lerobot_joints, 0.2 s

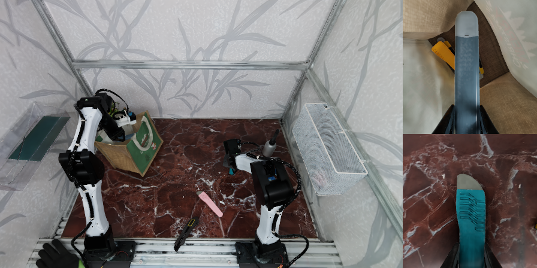R joints 16 110 61 -14 14 26, 420 -232 17, 48 -13 -87, -24 -97 0, 29. L joints 6 130 138 -92 9 55, 449 326 186, 11 -16 -98, -76 -64 2, 28. Camera -120 -62 929, 63 0 -78, 1 -100 0
{"right_j1.pos": 15.8, "right_j2.pos": 110.5, "right_j3.pos": 61.1, "right_j4.pos": -13.9, "right_j5.pos": 14.4, "right_j6.pos": 26.1, "right_grip.pos": 30, "left_j1.pos": 6.4, "left_j2.pos": 130.4, "left_j3.pos": 138.3, "left_j4.pos": -92.1, "left_j5.pos": 9.4, "left_j6.pos": 55.4, "left_grip.pos": 29}

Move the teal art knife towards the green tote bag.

{"right_j1.pos": 15.9, "right_j2.pos": 110.6, "right_j3.pos": 61.0, "right_j4.pos": -14.2, "right_j5.pos": 14.2, "right_j6.pos": 26.2, "right_grip.pos": 18, "left_j1.pos": 5.3, "left_j2.pos": 129.3, "left_j3.pos": 127.7, "left_j4.pos": -84.9, "left_j5.pos": 11.8, "left_j6.pos": 46.6, "left_grip.pos": 18}
